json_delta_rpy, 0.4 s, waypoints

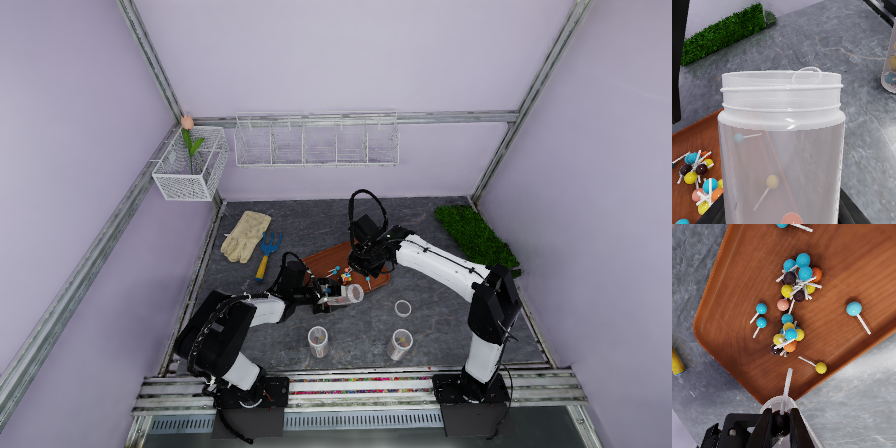R 315 5 135, 24 30 -92, -43 -82 -38, 13. L 246 48 82, 16 -90 -40, -95 -3 -31, 55. Camera -130 74 894, 64 -1 -77, -2 -100 0

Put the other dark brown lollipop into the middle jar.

{"right": {"position": {"x": -72.6, "y": -17.5, "z": 52.0}, "rotation": {"roll": 14.7, "pitch": -2.4, "yaw": -11.4}, "grip": 0.07}, "left": {"position": {"x": -0.2, "y": 0.1, "z": -0.3}, "grip": 0.43}}
